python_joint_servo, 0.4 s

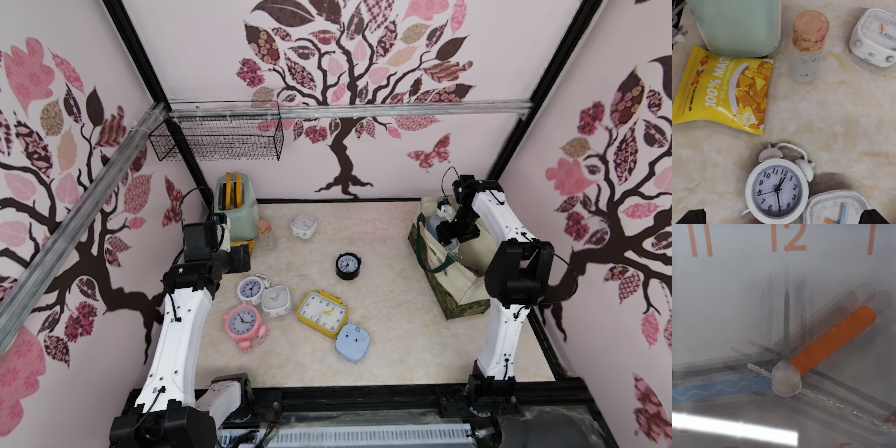R joints -3 122 113 -78 1 -15, 424 -323 138, 5 -1 -100, 22 -97 2, 68. L joints 7 65 63 -45 2 2, 317 333 250, 69 4 -72, 6 -100 0, 70. Camera -116 60 891, 64 -1 -77, -2 -100 -1
right.servo_j([-0.044, 2.128, 1.971, -1.365, 0.009, -0.269])
right.gripper.move(0.068)
left.servo_j([0.127, 1.129, 1.092, -0.780, 0.041, 0.031])
left.gripper.move(0.070)

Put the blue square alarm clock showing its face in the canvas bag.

right.servo_j([-0.044, 2.129, 1.974, -1.368, 0.009, -0.269])
right.gripper.move(0.081)
